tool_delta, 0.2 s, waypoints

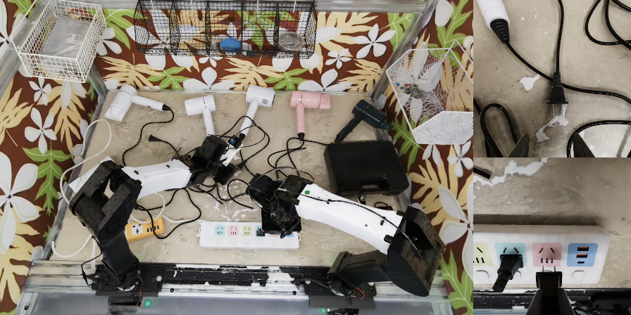R 113 811 245, 1 100 -1, 100 -1 -2, 14. L -29 840 467, 42 78 46, 73 0 -68, 41. Camera 898, 0 86 52, 100 1 0

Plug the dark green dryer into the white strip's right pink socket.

R500497503498505501486 L502505514500500500501
